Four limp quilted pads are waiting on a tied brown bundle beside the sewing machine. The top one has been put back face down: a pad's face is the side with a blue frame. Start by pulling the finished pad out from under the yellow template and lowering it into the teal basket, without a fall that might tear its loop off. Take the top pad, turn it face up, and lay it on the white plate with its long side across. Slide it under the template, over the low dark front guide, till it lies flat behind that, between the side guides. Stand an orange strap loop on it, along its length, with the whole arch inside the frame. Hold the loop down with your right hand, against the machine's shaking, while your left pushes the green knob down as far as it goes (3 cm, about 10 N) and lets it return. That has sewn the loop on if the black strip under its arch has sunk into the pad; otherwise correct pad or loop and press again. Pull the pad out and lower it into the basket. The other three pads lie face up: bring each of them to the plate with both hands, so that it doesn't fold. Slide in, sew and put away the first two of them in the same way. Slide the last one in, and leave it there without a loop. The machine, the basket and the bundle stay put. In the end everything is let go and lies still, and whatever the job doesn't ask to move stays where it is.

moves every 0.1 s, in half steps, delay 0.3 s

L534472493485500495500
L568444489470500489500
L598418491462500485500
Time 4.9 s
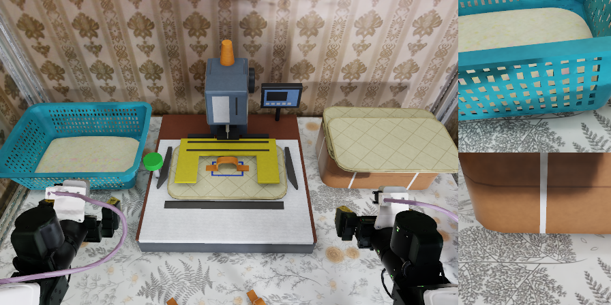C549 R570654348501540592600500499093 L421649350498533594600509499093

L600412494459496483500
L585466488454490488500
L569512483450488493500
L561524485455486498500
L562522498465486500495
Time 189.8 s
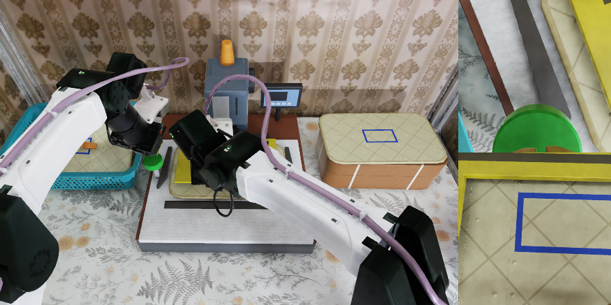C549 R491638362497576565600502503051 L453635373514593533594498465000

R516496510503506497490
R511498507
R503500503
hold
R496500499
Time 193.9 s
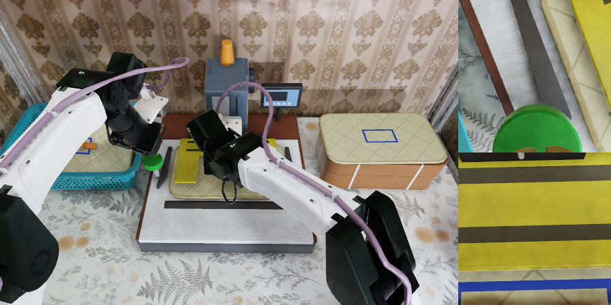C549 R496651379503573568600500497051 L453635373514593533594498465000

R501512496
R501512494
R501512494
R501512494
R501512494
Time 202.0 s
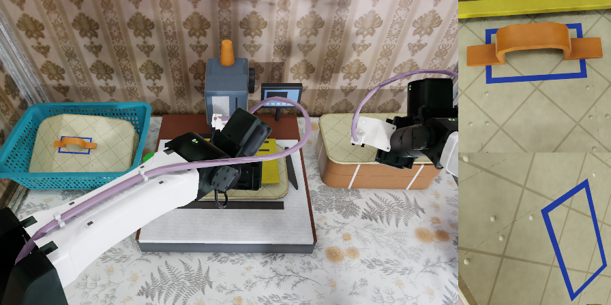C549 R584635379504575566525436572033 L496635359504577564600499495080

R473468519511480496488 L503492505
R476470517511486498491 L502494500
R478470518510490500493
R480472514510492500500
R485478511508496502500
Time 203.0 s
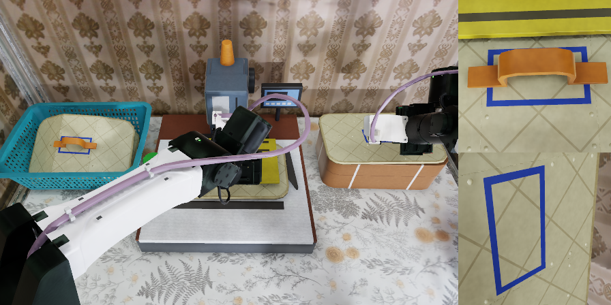C549 R589632385498572569501431572000 L496636362502575566600499497080

R502494500
R500496498
R502496498
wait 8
R500516516496500499500 L499516522
R500534535490500500500 L499532549
R500536537490500500500 L499534549
R498570534482500500500 L499552557
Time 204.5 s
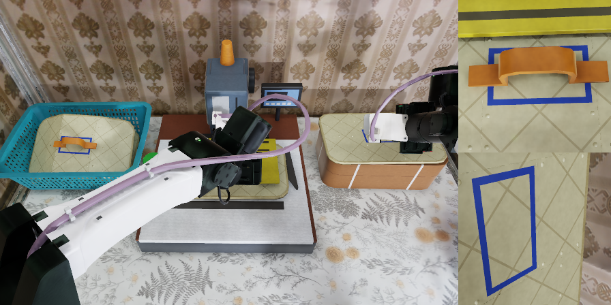C549 R589631386499571571501430571000 L496636362502575566600499498080

R497598524473500500500 L505554559500500500500
R496590516475500501500 L513536550
R498588510475500501500 L512538548
R497582503478500499500 L509538541505502497500
R499572506480500500500 L512532540505502495500
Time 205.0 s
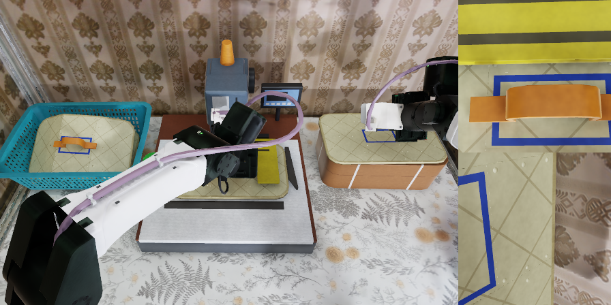C549 R589632395498569572501428569000 L494642371500576565600501500080

R498574500482500500500 L511536535505502497500
R499574496482500500500 L511534531505502497500
R497572493484500498500 L512530529505504495500
R499572496484500498500 L510528527505504495500
R499576496484500498500 L509520523505502495500
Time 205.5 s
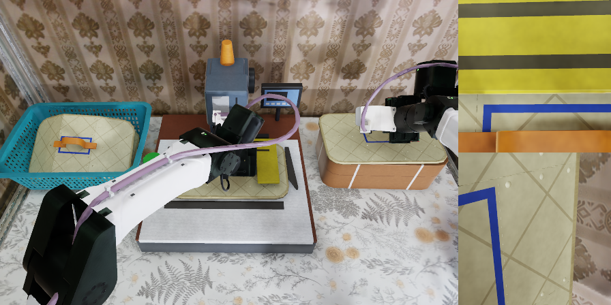C549 R589637398498572570501430572000 L494648376499577564600501500080

R498580498484500498500 L509518516
R498580498486500499500 L510518512
R498578500488500499500 L508518510
R498572498488502499500 L508518510
R499572496486502499500 L508518510502502498493
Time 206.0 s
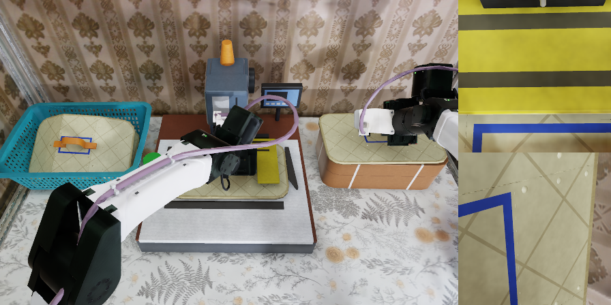C549 R589640398498573568501432573000 L495650378500576565600500500080

R498572491486502499500 L506518508500502500493
R498572491484502498500 L503512505500502500486
R500568492486502499500 L502506502500502500486
R500566490486502499500 L500498502500500500486
R500560490486502499500 L500498500500500500486
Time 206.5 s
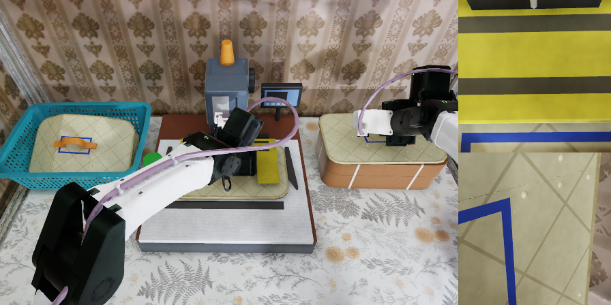C549 R589641399497572569501431573000 L495652379501575566600499499071

R502540492490502500500 L498500500500500500486
R502524492492502498500 L498500500500500500486
R502524490492500500500 L498500500500500500493
R502524490492500500500 L498500500500500500493
R500524490492500500500 L498500500500500500493
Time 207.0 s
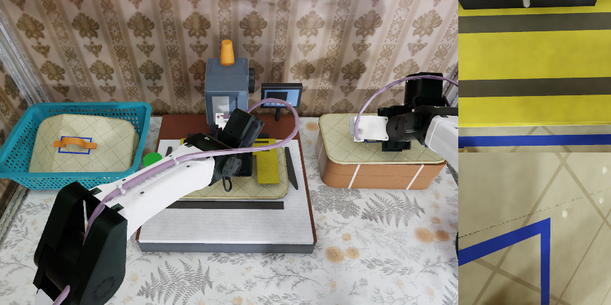C549 R588647399497574567501433574000 L496652379502575566600499498052

R502524490492500500500
R501522488492500500500
R501522488492500500500
R501522488492500500500
R500520490492500500500
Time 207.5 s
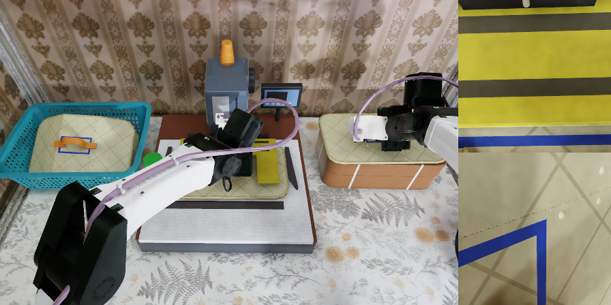C549 R588647400498574567500433574000 L496652379502575566600499498051

R500520490492500500500
R500520490492500500500
R500518490492500500500
R500518490492500500500
R500520490492500500500
R500520490492500500500
R500520490492500500500
R500520490492500500500
R500518490492500500500
R502518480492500500500 L498490491
R502518472492500500500 L498480481
R502518464492500500500 L498480454
R502518453490500500500 L496480425
R502518447487500501500 L500478402
R502516447487500501500 L504480390
R501516441485500501500 L512478390
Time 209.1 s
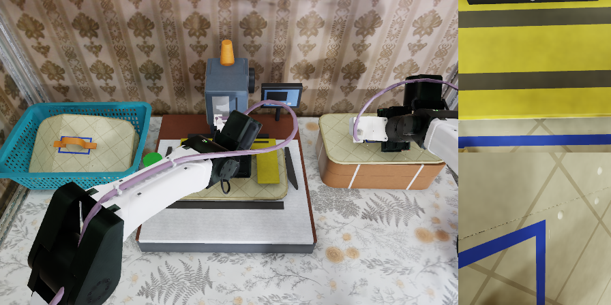C549 R588647399498572569500431572000 L494652378502574567600499498051

R502516437485500503500 L512478394
R503496443485500503500 L509476397
R503478449485500503500 L504476398
R500460447487498501500 L497468405504494499490
R500442436489498502500 L489458413506494499490
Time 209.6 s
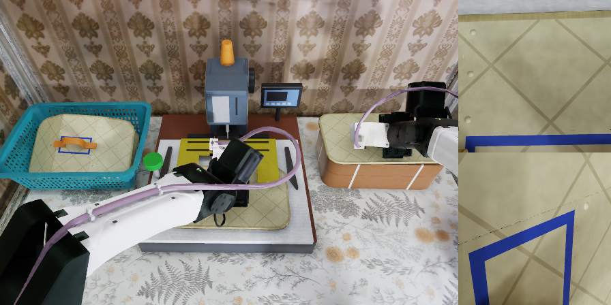C549 R588646395498571570500430571000 L494652358502576565600500497051

R501424422496498501500 L470438432511494498490
R502408416504498501500 L455418445515494499490
R506390417514500501500 L434394465518494500490
R509374424525500499500 L421380478522496501490
R512374458529500498500 L407380493522496503490
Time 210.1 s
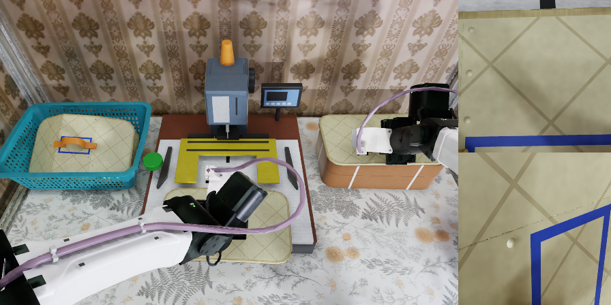C549 R587646387498577564500436577000 L492649341503576565600499496051

R510374492533498497500 L395386503521498507490
R508378520537496498500 L389404520516498510490
R507386522535496498500 L391422529512502511490
R507386522535496498500 L398444545506504510490
R505386522535496498500 L404460554503508507490
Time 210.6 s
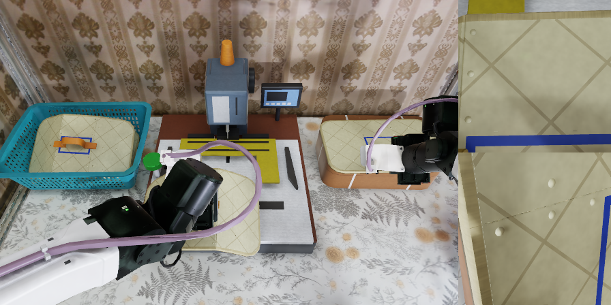C549 R588645372498581559502441581000 L477629340505566575600495499051

R503390521535496500500 L411468568501510504490
R499402522531496499500 L418464580504514501490
R497426522525496499500 L426458592507514497490
R498454518516498500500 L432452604509516496490
R499476514508498500500 L433448608511516496490
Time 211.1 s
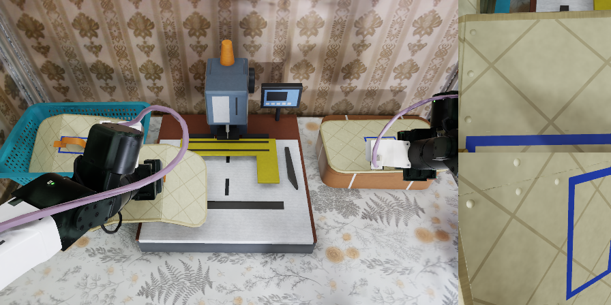C549 R589638373498577564502436577000 L450624350497565576600500504051

R501488506 L433446608513516497490
R501492504 L431446607513516497490
L429448607513516497490
L426450609513516497490
R502504498 L425456604511514498490
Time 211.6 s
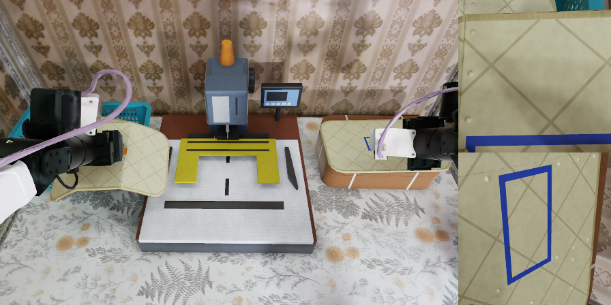C549 R588631375497571570501430571000 L428623368496567574600500505051

R500504498 L426462600506514499490
R500504498 L426466594502514498490
R500504498 L436484582495512497490
R500504498 L447500570488512497490
R500504498 L478536542476512497490
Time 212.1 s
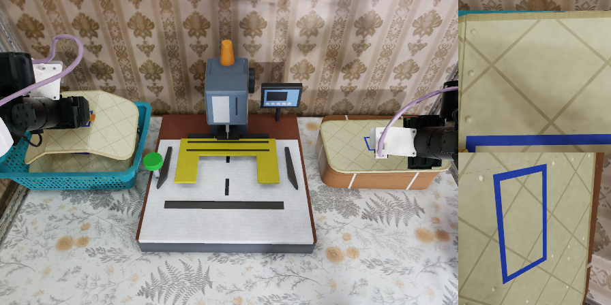C549 R588630375497571571500429571000 L407619390497562578600500504051

R500504498 L504564519464512494490
R500504498 L522576495464510494490
R500504498 L526572483471508493490
R500504498 L528562476480508496490
R500504498 L524554483489506495490
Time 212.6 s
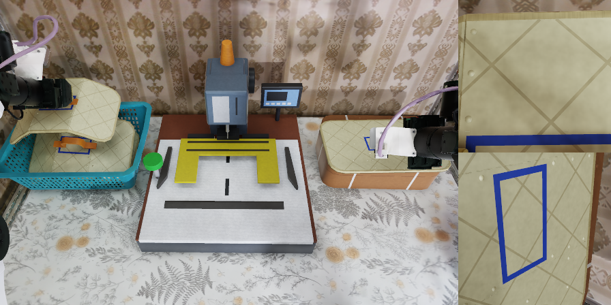C549 R588630375497571571500429571000 L394622403498568574600500503051

R500504498 L523542487497506497490
R500504498 L521502499510506500490
L519498496506504501490
L518498500
L518500500
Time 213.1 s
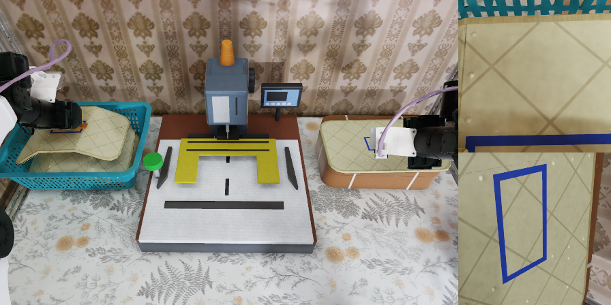C549 R588630375497571571500429571000 L395637400501576565600498501051

L517500498
L517500496
L517500496
L513500495
L512500494
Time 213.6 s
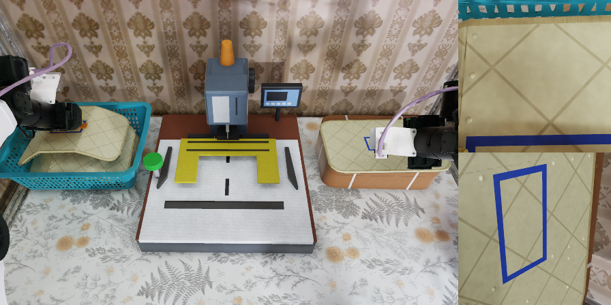C549 R588630375497571571500429571000 L395637400500574567600499501051

L512500494
L512500494
L509500496
L509500496
L507500495
L503500495
L501498496
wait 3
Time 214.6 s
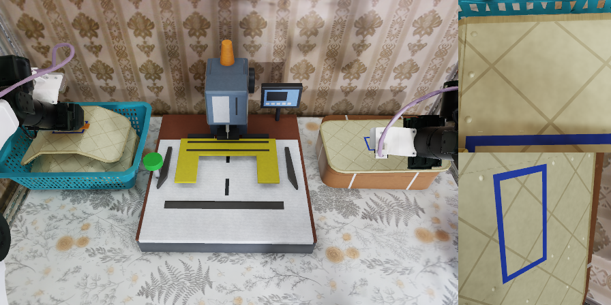C549 R588630375497571571500429571000 L397637400501575566600499500051

hold
hold
hold
R500518518496500499500 L498498502500500500514
R501532539492500498500 L498498502500500500507
R501546560490500500500 L500496502502500500524
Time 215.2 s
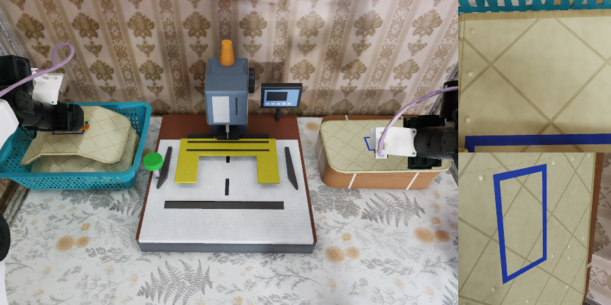C549 R588630375497571571500429571000 L397637399501575566600499500051

R499556567488500499500 L498490510506500501517
R499558557488500499500 L497462503506500501511
R497554551488500499500 L497436497508500500500
R493546541492500498500 L503416478512500501500
R490546535494500499500 L509406459516500500500
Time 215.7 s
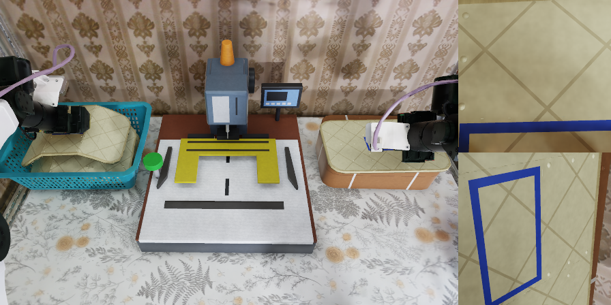C549 R590636383497573568501432573000 L397638398502577564600498500077

R489538522494498499500 L510416455516500500500
R487532520 L510428455520500500500
R487524520 L508448463522500501500
R486522517 L507466467520498500500
R485524519 L505464479522498501500
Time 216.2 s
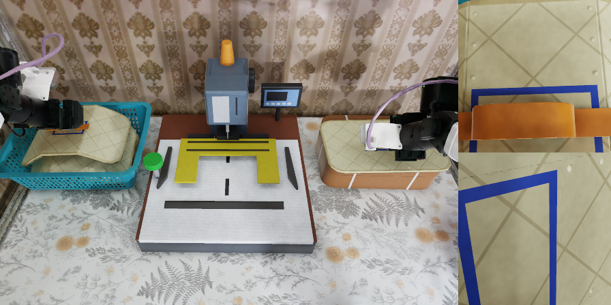C549 R591643388498576564501436576000 L399627391502575566600498499077

R485524519 L502456490524498501500
R485524519 L503456495522498501500
R485522519 L502458498522498501500
R485518519 L502466502518498500500
R487524522 L501474506516498500500
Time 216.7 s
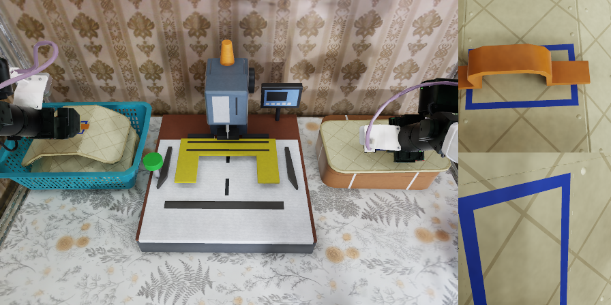C549 R591645389497577563501437577000 L401624382502572570600499499077

R486530524 L499476512515498499500
R486534524 L499478512513498499500
R486536524 L499478512513498499500
R485530521 L500478510511498498500
R486530517 L500480508511498498500
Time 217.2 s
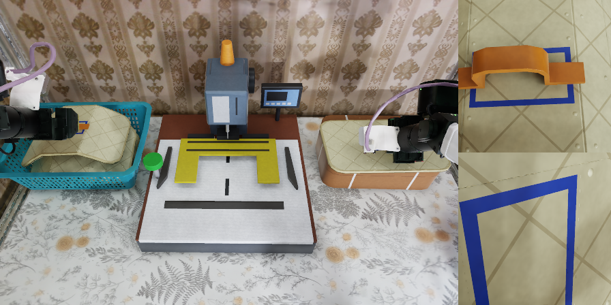C549 R591646389497577563501437578000 L401622381501569572600499499077

R484530515 L499486506507500497500
R484530515 L499490504
R485530513
R485530513
R486528509
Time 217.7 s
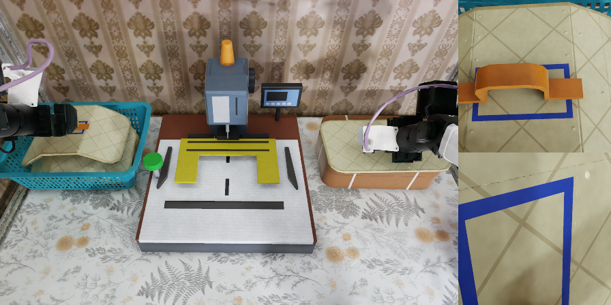C549 R591646390498577564501436577000 L401619382501566575600499499077

R489528502
R493526496494500501500
R494526490491500502500
R496526489491500502500
R497526487491500502500
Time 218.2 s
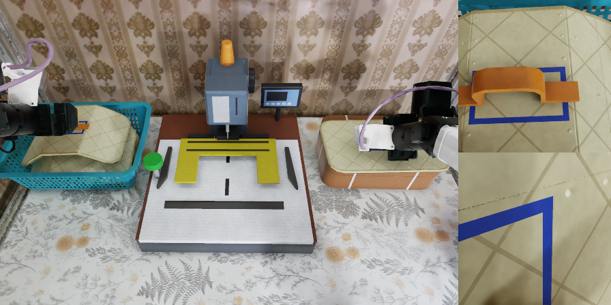C549 R590647393498574567500433574000 L402619382502565576600498499077

R496524489491500502500
R497524487491500502500
R496524489491500502500
R496524489491500502500
R497524487491500502500
R499524487491500502500
R498524489491502502500
R499524487491502502500 L500506498
R499524487491502502500 L500506498
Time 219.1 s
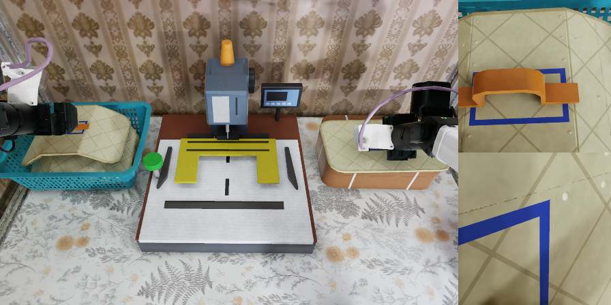C549 R590647393498574567500432574000 L402619382502565576600498499077

R497524487491500502500 L500506498
R498522483491500502500 L500506498
R497518479491500502500 L500506498
R498516473491500502500 L500506498
R499512469491502502500 L500506498
R500494465489502502500 L500506498
R498476463489502502500 L500506498
R498458452489500502500 L500504500
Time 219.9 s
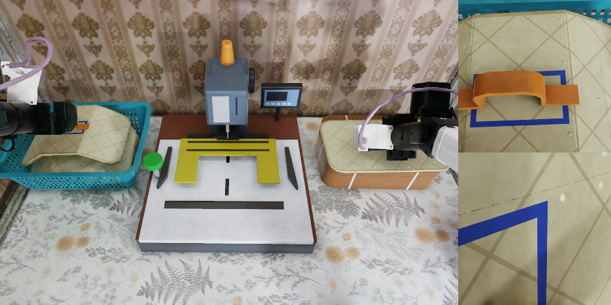C549 R590647394498573568499432573000 L402618382502565576600498499077

R499442442491500502500 L500504500
R499426424497500503500 L500504500
R502408416506500501500
R505392415514500501500
R507378422522500501500
